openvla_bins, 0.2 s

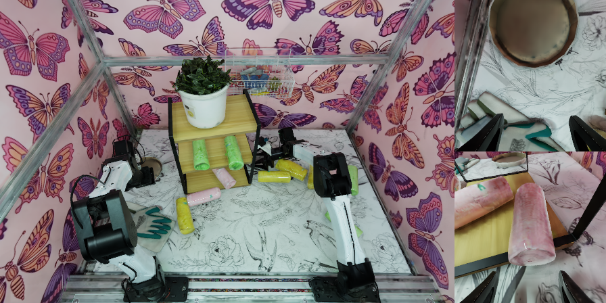R 123 36 1057, -90 23 38, 10 -73 67, 65. L -340 124 893, -9 34 93, 95 -24 18, 69. Camera 867, -1 -64 -77

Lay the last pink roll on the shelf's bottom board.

132 119 116 127 131 126 188 128 128 128 128 128 128 202
